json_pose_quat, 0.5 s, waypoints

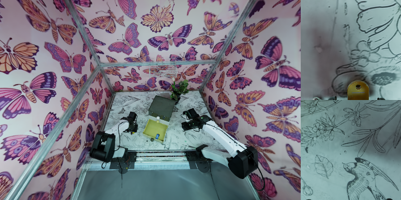R 207 -230 112, 26 5 -96, 25 -97 2, 70. L 218 250 23, 13 -1 -99, -12 -99 0, 36. Camera -113 69 877, 63 1 -77, -1 -100 -3
{"right": {"position": [0.207, -0.230, 0.112], "rotation": [0.008, -0.983, -0.125, -0.132], "gripper": 0.070}, "left": {"position": [0.218, 0.250, 0.023], "rotation": [0.003, 0.996, -0.061, 0.065], "gripper": 0.036}}

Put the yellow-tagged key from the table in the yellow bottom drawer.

{"right": {"position": [0.233, -0.238, 0.121], "rotation": [0.002, -0.986, -0.027, -0.164]}, "left": {"position": [0.218, 0.249, 0.023], "gripper": 0.037}}
